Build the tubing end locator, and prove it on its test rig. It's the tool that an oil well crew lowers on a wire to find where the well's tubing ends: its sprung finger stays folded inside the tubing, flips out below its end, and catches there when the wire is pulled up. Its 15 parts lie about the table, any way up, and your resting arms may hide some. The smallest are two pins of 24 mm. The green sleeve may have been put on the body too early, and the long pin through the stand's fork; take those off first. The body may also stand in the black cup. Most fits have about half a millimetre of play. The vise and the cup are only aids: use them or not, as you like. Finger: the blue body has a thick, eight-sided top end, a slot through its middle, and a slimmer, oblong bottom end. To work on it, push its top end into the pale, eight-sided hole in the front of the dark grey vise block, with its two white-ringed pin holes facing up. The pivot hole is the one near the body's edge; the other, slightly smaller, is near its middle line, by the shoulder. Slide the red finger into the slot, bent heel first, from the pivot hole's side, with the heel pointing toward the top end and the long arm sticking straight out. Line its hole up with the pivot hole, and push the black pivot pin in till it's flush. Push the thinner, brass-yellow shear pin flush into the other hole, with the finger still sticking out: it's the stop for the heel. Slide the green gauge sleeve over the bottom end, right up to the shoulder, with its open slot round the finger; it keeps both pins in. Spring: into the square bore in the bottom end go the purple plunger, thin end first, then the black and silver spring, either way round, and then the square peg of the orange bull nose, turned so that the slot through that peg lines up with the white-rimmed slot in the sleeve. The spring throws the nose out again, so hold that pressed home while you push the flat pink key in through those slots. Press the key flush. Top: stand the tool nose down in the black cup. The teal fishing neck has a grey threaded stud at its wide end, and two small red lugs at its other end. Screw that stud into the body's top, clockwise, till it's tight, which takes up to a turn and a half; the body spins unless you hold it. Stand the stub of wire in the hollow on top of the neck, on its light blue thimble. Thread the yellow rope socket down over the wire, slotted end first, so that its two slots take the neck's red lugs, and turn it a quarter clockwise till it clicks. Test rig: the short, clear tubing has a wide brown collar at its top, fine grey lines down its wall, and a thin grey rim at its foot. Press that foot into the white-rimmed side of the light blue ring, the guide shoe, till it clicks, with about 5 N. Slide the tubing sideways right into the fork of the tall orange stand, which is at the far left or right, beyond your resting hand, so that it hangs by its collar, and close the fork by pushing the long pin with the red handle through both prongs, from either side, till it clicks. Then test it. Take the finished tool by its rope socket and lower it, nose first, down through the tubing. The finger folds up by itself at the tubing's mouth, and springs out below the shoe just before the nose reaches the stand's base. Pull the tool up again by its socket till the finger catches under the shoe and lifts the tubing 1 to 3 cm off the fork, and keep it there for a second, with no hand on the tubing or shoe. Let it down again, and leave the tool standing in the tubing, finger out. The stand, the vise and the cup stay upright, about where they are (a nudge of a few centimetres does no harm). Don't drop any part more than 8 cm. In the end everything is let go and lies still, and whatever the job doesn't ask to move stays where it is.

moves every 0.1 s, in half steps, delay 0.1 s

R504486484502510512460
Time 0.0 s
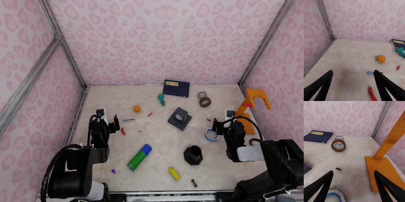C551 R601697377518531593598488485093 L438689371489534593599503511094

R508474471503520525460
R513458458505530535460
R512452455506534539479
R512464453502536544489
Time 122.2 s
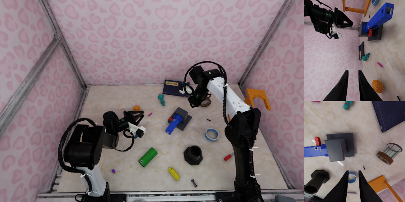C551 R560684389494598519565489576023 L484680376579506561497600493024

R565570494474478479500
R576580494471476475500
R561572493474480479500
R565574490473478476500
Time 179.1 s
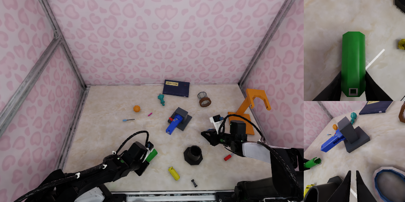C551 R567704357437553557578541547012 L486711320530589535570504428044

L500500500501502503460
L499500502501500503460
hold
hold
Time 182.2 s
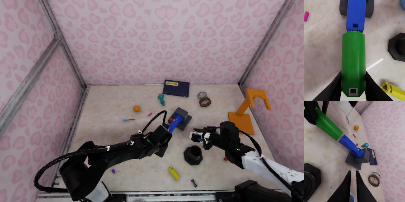C551 R553689354438543565517426566012 L507701337521590539583505444044

R490502492542482465500
R490500492542484465500
R489500491542484465500
R490500492542484465500
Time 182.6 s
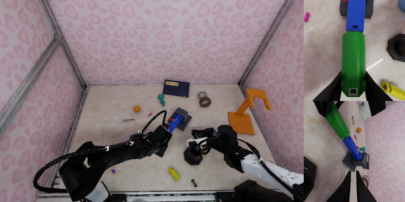C551 R550689352437541566497414551012 L508701337522590539583504444044

R492500493543484468500 L499504497
R497500497531490476500 L499504497
R496500494533490477500 L499504497
R494498493536490476500
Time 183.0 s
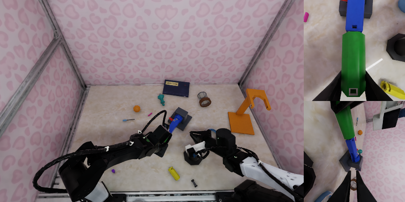C551 R549689351437539568480408534012 L508701337522590539583504444044

R494500493530492480500
R499500497519496486500
R503496503511500494500
R504500502508502497500
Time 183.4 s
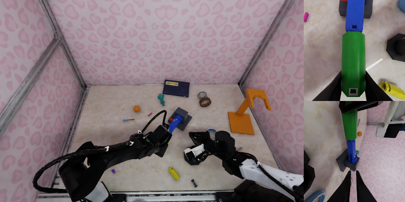C551 R547688350437537568470407522012 L508701337522590539583504444044

hold
hold
R503504499
hold
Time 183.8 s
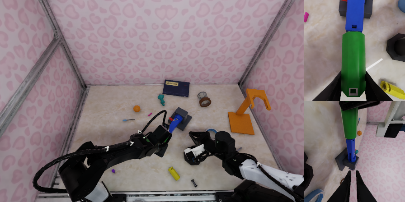C551 R548688350438535570469407519012 L508701337522590539583504444044

hold
hold
hold
hold
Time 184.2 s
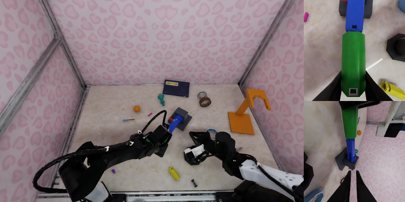C551 R548688350438535570469407518012 L508701337522590539583504444044

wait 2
L502502501
L506500502
L507500505
L510500508
L511500511
L513498512
L514494514
L513492516
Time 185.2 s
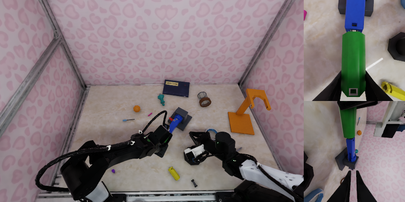C551 R548688350438535570469407518012 L508702337521590538583504444044

L513494516503498499490
L511496515
L513494516
L511492520503500499490
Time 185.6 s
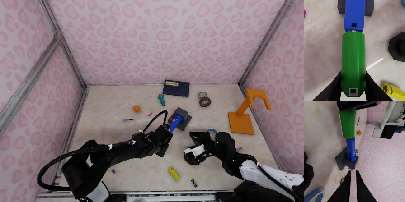C551 R548688350438535570469407518012 L508702337521590537583504444044

L515490521503504497490
L514488523503506497490
L514488519503508497490
L515488517503506497490
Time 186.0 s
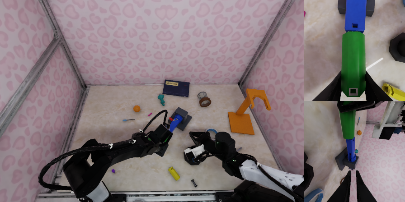C551 R548688350438535570469407518012 L508702338521591537582504443044

L516488515503506497490
L516488515
L516488515
L514490514
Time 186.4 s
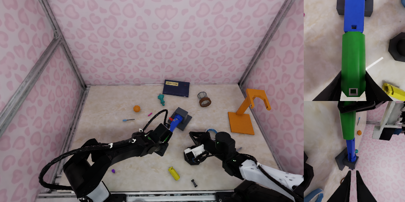C551 R548688350438535570469407518012 L508702338521591536581504442044

L514490514504500495490
L514488514505500493490
L514488514505500493490
L514488514507498494490
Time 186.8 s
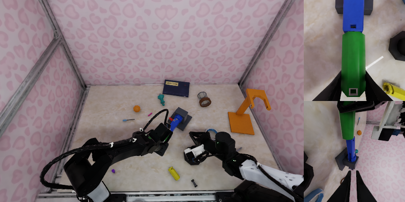C551 R548688350438535570469407519012 L508702338521591535580505441044

L512488513507498494490
L512488513507498494490
L512488513507498494490
L512488513507498494490
L512488513507498494490
L507490509507500492490
L500490504509502493490
L500490504509502493490
L496490500510504491490
L493490497512504492490
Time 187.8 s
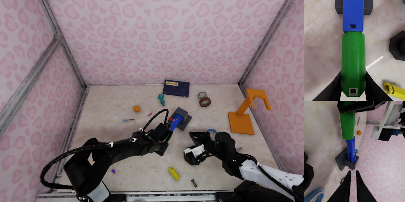C551 R548688350438535570469407519012 L508703338521591535580505440044

L491490494510504491490
L487492490509504493490
L484496487509504495490
L487496490505502498490
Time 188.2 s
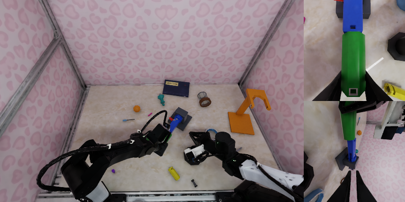C551 R548688350438535570469407519012 L508702339525589539579505439044

L489498491
L489500491
L489500489
L489500489
L489500489
L489500489
L489500489
L489500491
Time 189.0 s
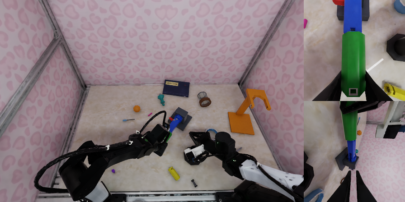C551 R548688350438535570469407519012 L508701339526588540579504439044

L489506489
L489510489
L490510492
L491510494
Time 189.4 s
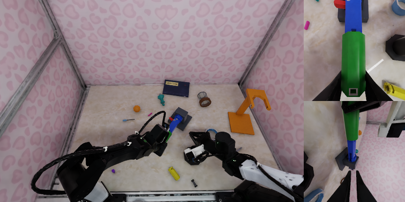C551 R548688350438535570469407519012 L508700339527587541579505439044

L492508493
L492510493
L492510493
L493508495
L496506498
L498506499
L502504501497500501490
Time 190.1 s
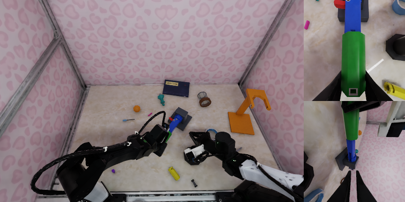C551 R548688350438535570469407519012 L507700339527587541579505439044

L503502503
L505502504
L507502505
L506502507
L508502507
L510502508
L509504510
L511504511
L512502513
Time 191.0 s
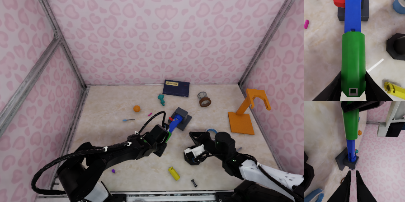C551 R548688350438535570469407519012 L507701339526587541579505439044

L514500514
L515498517
L515496517
L516496515
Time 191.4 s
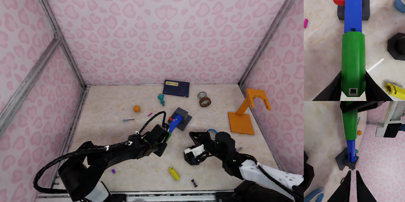C551 R548688350438535570469407519012 L507702339526588540579505439044

L514496512
L514496512
L513498512
L513498512
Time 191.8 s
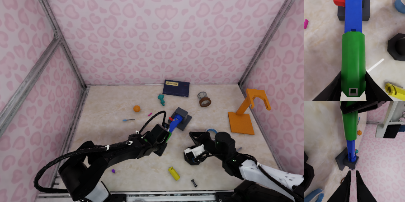C551 R548688350438535570469407519012 L508702340526588541579505439044

L511498509
L509496506
L506496502
L504498500
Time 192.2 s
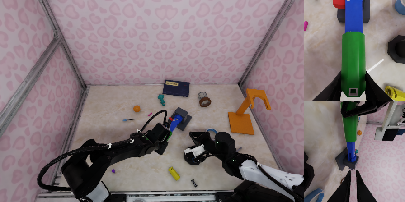C551 R548688350438535570469407519012 L509702341526588541579505439044

hold
hold
L511498511500498500490
L517498522
L524498531
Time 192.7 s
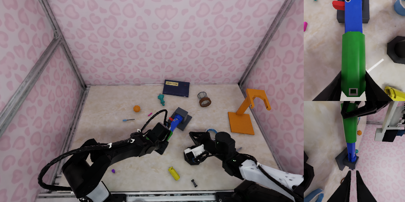C551 R548688350438535570469407519012 L510701342526588540579505439044

L522500531497500501490
L522500531
L521500528
L521502528
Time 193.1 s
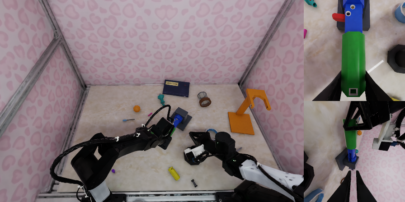C551 R548688350438535570469407519012 L514701348526588540579505439044

L521502528498500504490
L518502525
L514502519
L509502510
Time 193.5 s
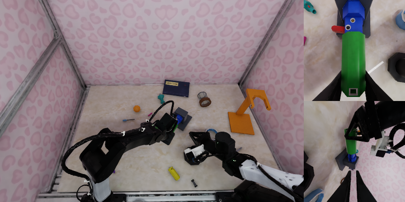C551 R548688350438535570469407519012 L518701353525588540579505439044

L507502509
L509502510
L510502513
L512502513
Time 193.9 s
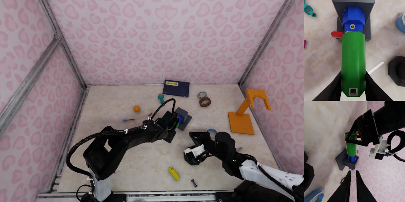C551 R548688350438535570469407519012 L520701355525588540579505439044

L510502513
L507502509
L508502507
L508502507
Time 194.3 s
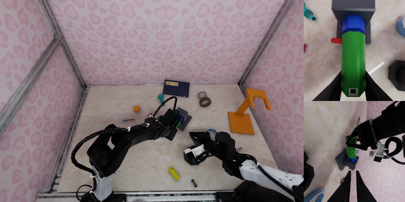C551 R548688350438535570469407519012 L522701358525588540579505439044

L509502510
L507502505
L504502502
L504504502
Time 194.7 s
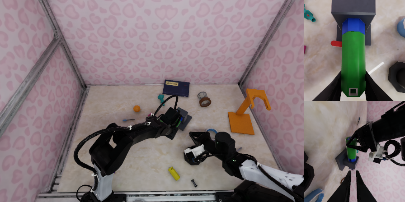C551 R548688350438535570469407519012 L523701359524589539579505439044

L504504502
L504504502
L504504502
L504504502
L504504502
L504504502
L504504502
L504502502
L504502502
L504504502
L504504502501500498514
L504504502501500498510
L504504502501500498509
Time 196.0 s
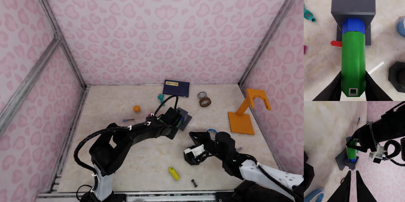C551 R548688350438535570469407519012 L523701360525588540579505439049

L497500497
L491498494
L491498494
L491498494
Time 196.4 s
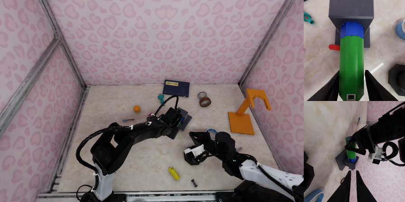C551 R548688350438535570469407519012 L524701360526588540579505439054

L491498494
L491498494
L491498494
L493498495
L494496498
L496496498
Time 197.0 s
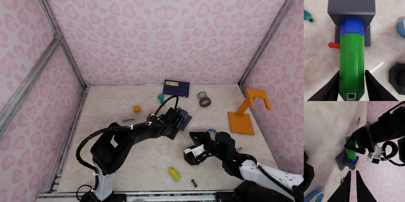C551 R548688350438535570469407519012 L523702360525589539579505439054

L498494499
L498496499
hold
hold
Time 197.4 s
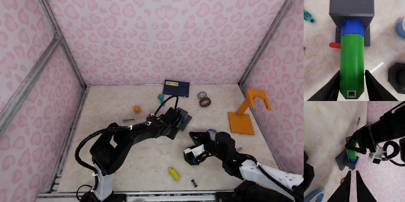C551 R548688350438535570469407519012 L523701360525588540579505439054

L498504499
L498504499
L498504499
L498504499
L498504499
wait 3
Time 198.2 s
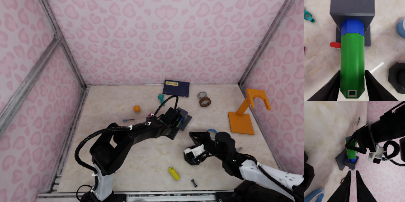C551 R548688350438535570469407519012 L523701360525588540579505439054

hold
L499476497
L499452497
L498428495
L501408498
L482418486495502502500
L457442467487502510500
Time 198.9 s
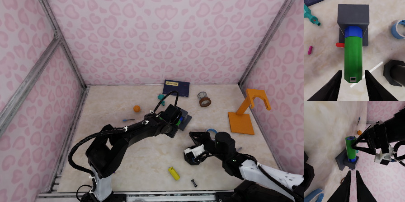C551 R548688350438535570469407519012 L522693359525588540579505439054

L433470451480504518500
L424486443475506520500
L433494447475508518500
L432500440475510518500
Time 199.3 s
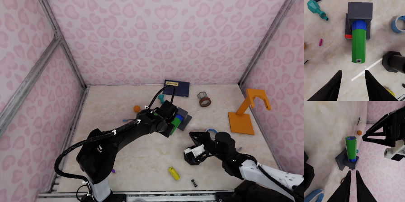C551 R548688350438535570469407519012 L513686354519592534579506440054

L428508434473512519500
L419510428469512522500
L437510442475510518500
L437512442474510517500
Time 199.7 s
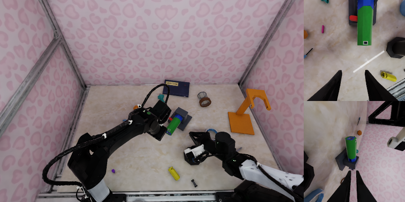C551 R548688350438535570469407519012 L503684347512596525578507437054

L433516436473510519500
L421516429470510520500
L436512440474510517500
L436512440474510517500
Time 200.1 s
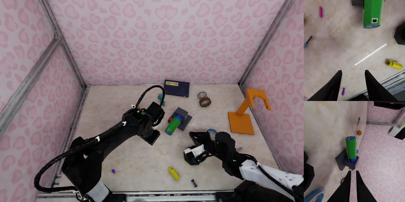C551 R548688350438535570469407519012 L494685342505598517576507436054

L432518438471510518500
L421522429468510520500
L437518438472508517500
L437516438472510517479
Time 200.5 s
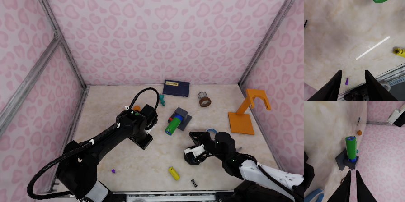C551 R548688350438535570469407519012 L483686335497600507574507433054

L435520437472510517479
L421524429468510520489
L437520438472508517500
L436518440473510519500
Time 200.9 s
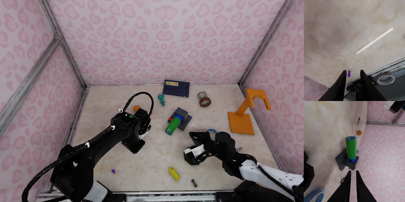C551 R548688350438535570469407519012 L474688328490600498573506431033

L432522438473510519500
L421526433469510522500
L432520440473508519500
L442514446474508517500
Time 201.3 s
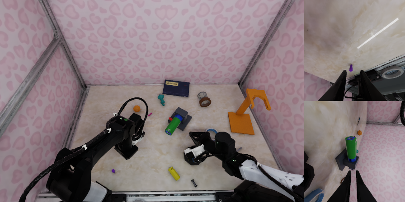C551 R548688350438535570469407519012 L465692322483598490571505430033

L449512451476508516500
L450512452475508514500
L454510453477508514500
L462506456478508513500
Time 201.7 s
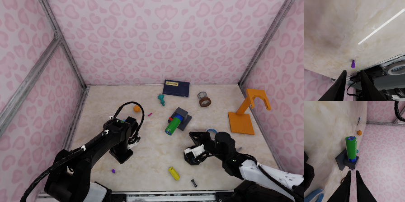C551 R548688350438535570469407519012 L459694318478596485570505428033

L467504459478506511500
L470504462479506509500
L470504462481504510500
L472502463481504510500
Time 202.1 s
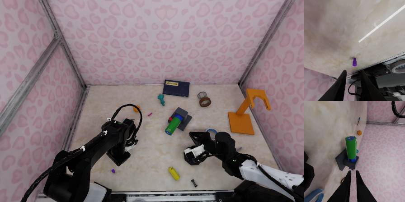C551 R548688350438535570469407519012 L455696316475595482569504427033

L474502463481504510500
L477500467481504510500
L480498468482504508500
L484498470483504506500
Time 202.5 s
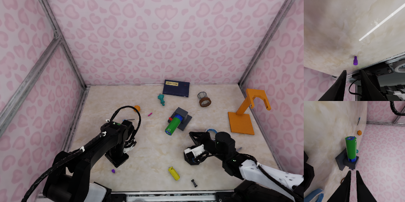C551 R548688350438535570469407519012 L453696315473595481568505427033

L486498471483504506500
L488498471483502506500
L488496471483502506500
L489496474484502507500
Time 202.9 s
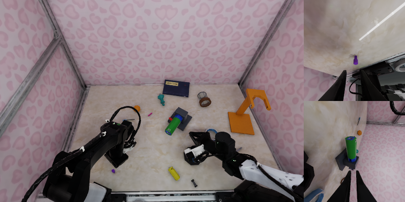C551 R548688350438535570469407519012 L453696314473594480567504426033

L491498479487502506500
L494500487490500503500
L499500493
hold
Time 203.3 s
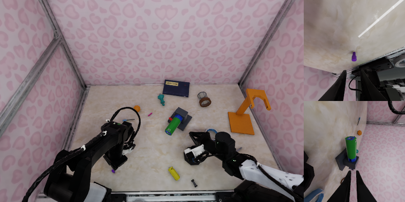C551 R548688350438535570469407519012 L452696312470592475567501426033

hold
hold
hold
L498506495501512498500
L493510486500524500500
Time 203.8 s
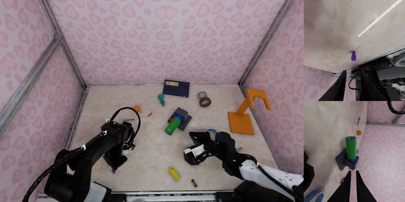C551 R548688350438535570469407519012 L451696311470592474567501426033

L489524485502524501500
L491530494504520500500
L495532507508514497500
L498530514510510497500
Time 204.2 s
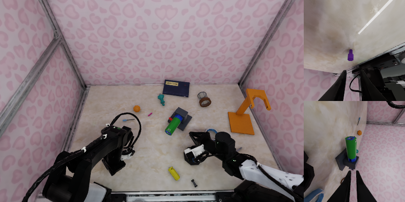C551 R548688350438535570469407519012 L449699307467590473560498420033

L500528515512506498500
L502526516510504497500
L501522513510502497500
L501522513507502499500
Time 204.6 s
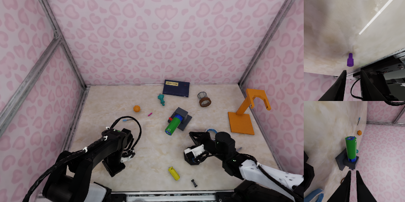C551 R548688350438535570469407519012 L449703307467591475558498419033

L502522512507502499500
L502520512507502499500
L501514513507502499500
L501510513507502499500
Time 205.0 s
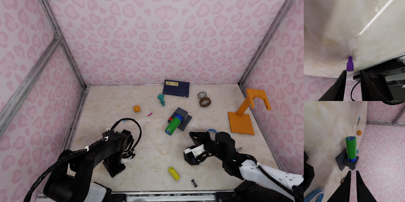C551 R548688350438535570469407519012 L449705307467591475557498418033

L501508513506502500500
L500506511506500500500
L501506509
L501506509
